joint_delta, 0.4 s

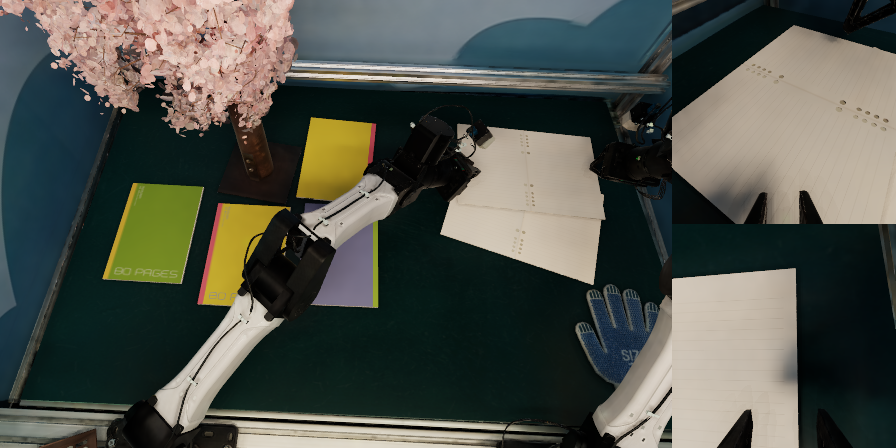R joints -21 138 115 -41 -15 -10, 547 -474 39, 49 9 -87, -9 -98 -15, 41. L joints -38 162 139 -5 21 10, 525 -197 47, 41 -79 -45, -88 -47 1, 20. Camera 5 54 781, 46 2 -89, 5 -100 1

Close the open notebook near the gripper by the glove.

R500501489508492495499 L503541494530523509501
